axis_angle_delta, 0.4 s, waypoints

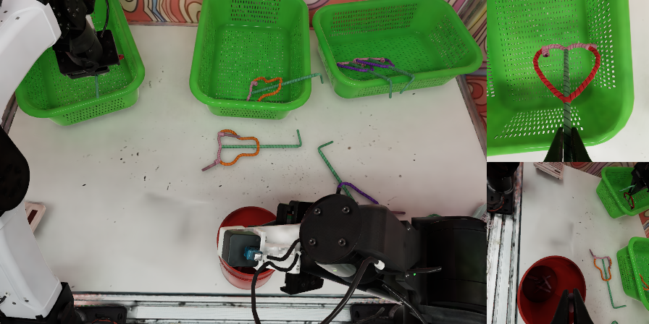R 109 -20 237, 38 65 -66, 91 -11 41, 4. L 474 287 141, 35 12 -93, 30 -96 -1, 7. Camera -16 15 690, 45 -3 -89, -1 -100 3

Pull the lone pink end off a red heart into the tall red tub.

right position: 0.0 0.1 -0.3; rotation: -0.97 -0.19 0.12 0.5; gripper: 0.1
left position: -0.5 1.1 -2.8; rotation: 0.78 0.43 0.47 3.3; gripper: 0.4
